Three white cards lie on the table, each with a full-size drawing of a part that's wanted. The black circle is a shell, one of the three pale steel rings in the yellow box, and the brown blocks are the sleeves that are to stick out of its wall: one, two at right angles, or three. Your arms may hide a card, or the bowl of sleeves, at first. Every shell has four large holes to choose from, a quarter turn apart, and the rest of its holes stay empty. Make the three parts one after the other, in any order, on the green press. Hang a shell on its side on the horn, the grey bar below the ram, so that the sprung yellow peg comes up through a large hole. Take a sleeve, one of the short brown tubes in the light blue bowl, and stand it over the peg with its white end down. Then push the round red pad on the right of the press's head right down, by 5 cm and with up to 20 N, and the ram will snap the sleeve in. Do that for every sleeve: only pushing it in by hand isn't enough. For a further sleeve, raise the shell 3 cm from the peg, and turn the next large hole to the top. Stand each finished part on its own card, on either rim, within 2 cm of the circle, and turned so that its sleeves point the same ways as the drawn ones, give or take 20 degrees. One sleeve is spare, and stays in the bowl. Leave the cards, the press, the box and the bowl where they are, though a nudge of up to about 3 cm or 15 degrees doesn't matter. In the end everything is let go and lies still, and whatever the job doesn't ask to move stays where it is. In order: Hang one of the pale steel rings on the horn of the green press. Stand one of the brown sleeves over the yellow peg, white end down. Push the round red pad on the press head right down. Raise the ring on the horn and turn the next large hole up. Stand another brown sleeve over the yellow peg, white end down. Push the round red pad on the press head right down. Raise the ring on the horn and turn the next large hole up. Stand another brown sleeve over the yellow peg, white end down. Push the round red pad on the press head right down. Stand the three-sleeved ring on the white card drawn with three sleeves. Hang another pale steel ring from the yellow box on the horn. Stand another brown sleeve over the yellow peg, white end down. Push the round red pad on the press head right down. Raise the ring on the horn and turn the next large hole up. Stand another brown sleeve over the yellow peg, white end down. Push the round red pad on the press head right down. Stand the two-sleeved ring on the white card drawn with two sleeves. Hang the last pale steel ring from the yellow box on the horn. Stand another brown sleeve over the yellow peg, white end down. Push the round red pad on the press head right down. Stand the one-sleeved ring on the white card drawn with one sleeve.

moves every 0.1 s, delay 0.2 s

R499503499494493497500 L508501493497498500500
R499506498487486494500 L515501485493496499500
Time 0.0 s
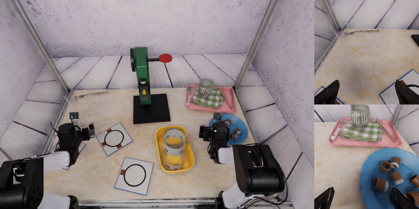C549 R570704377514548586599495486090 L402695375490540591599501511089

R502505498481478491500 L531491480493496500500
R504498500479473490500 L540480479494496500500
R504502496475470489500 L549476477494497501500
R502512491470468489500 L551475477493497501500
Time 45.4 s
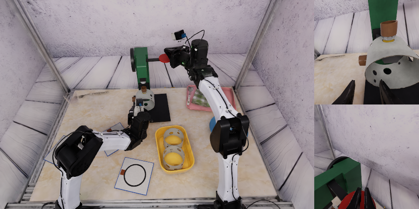C549 R509620429431506572572501569005 L470685395483515597598514515037

R495527476506462500500 L498502502
R497537476503459499500 L499501502
R497546480500458498500
R495557489491467498500
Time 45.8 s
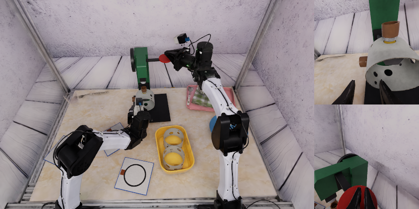C549 R509623427416500554554496584004 L470685396482515597598515516037

R493566496482475497500
R495581504473487496500
R497593512466495495500
R497600514462500494500
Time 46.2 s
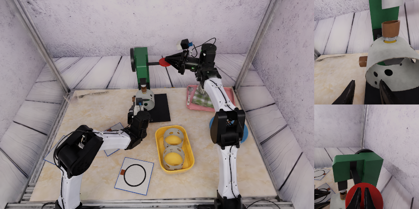C549 R508629424404499528528490596004 L470685396482515597598515516037

R497606515460501494500
R497609515461502493500
R498618516458503493500
R498616516459503493500
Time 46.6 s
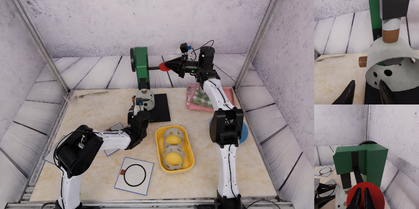C549 R508635425403502524524497597004 L470685396482515597598515516037

R498617516458504493500
R498615516459504493500
R498614516459504493500
R498614516459504493500
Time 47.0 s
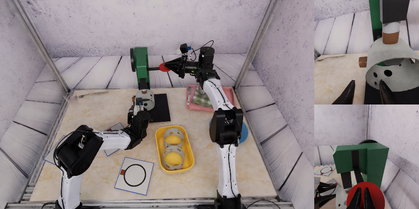C549 R508636425403502523523497597004 L470685397482515597598514516037

R498614516459504493500
R498614516459504493500
R498614516459504493500
R498614516459504493500
R498614516459504493500
R498580512470504495500
R498546509481503497500
R498523505489502498500
R499503501496501500500
R501481502502507501500
R503460503507513503500
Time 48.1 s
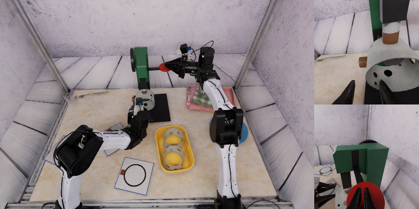C549 R508636425403502523523496597004 L470685397482515597598514516037

R505453510503528504500 L500501504
R507449515498541505500 L500502509500501501500
R509444512496544504500 L499503512
R510441508497544504500 L498503512501501501500
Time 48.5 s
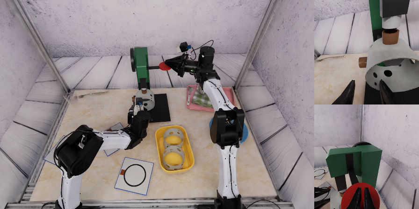C549 R508633427407502536536497593004 L470685397482515597598514516037

R520441495498534503500 L498502511
R528445484498526503500 L498501511501502501500
R547465470492520503500 L498500510
R562483460486517503500 L497498509501501500500
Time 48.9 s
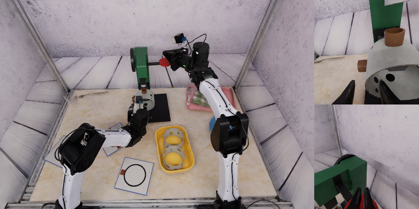C549 R507621427425503566566499575004 L469686401482514597598515515037

R573505456478518503500 L499499506
R576514458474520503500 L501499503
R572526462470521502500
R567537465466521502500
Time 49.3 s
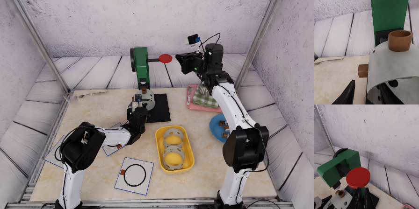C549 R524621415437515577578511562004 L468686404483513598598515515037

R566543472464523502500
R565546475462524503500
R564552477460525502536
R563554480460525502536
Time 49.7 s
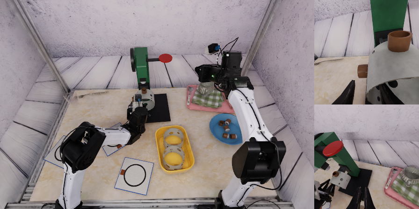C549 R545633406455541579589529536004 L468686404483513598598515515037

R561557483460525502519
R559561482460525502500
R557557482462525502500
R555552483466524501500
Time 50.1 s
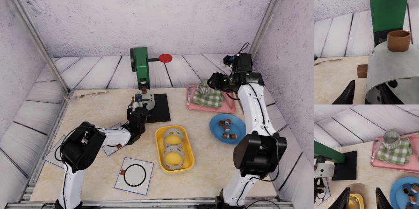C549 R565651401472570566592538500039 L468686404483513598598515515037

R553551486469523500500
R552553487471522500500
R549556490473520500500
R547558492475519500500
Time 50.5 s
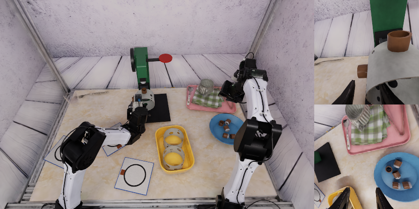C549 R581670398482589542588534466039 L468686404483513598598515515037

R540558494478515500500
R534558496481512500500
R525550500489509500500
R519542504496507499500
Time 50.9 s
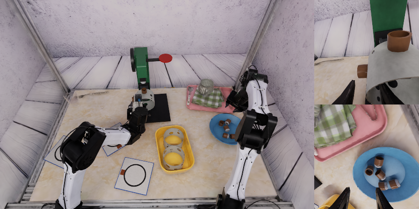C549 R595692397486597520580523445039 L468686404483513598598515515037

R511527499498505499500
R506519496498504500500
R505509496498503500500
R505504497499503500500
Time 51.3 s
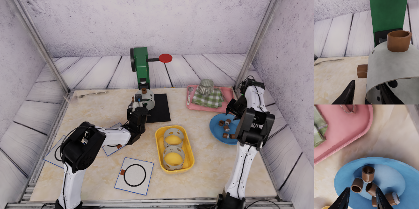C549 R599707396485598511577518439039 L468686404483513598598515515037

R505500499
R505500498
R505499498
R505499497499503500500
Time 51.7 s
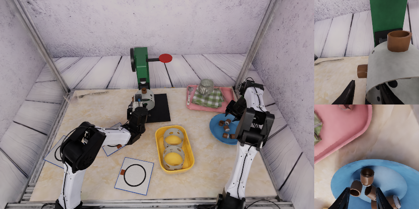C549 R599709395485598511577518439039 L468686404483513598598515515037

R504499497
R503499498
hold
hold
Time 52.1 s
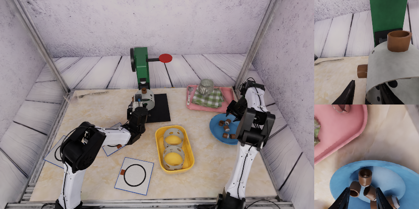C549 R600709395485598511576518438039 L468686404483513598598515515037

hold
R499508503501501499500 L500500500500500500463
R499517506502502499500 L500500500500500500463
R497526505501501500500 L500500500500500500485
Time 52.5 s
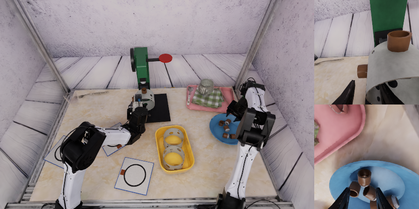C549 R600709395486598511575518437039 L468686404483513598598515515027

R497527506
R497522506501500500500
R497518504
R497511504 L497479496502498498497
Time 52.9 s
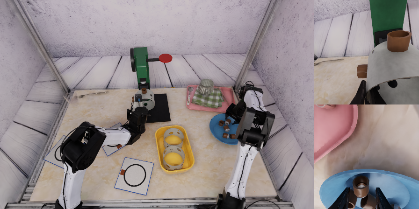C549 R600715394486598510574517435039 L468686404483513598598515515004

R497506503 L495459493504496496497
R497503503 L494452492504495496497
R496503503 L493447492505495495496
R496503502 L493447493507495494496
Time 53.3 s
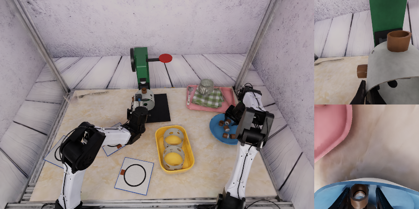C549 R600718395486598510574517435039 L468685404483514597598516515004

R496503502 L493451494507496494497
R496503502 L494454495509496493496
R497502501 L494455495510496492496
R498502500 L494455495510496492497
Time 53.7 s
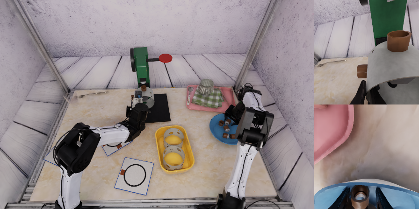C549 R600718395486598511574518435039 L468681403482517597597518515004

L494455496510496492496
L494456495510496492496
L494456496511496491496
L495474498507497494496
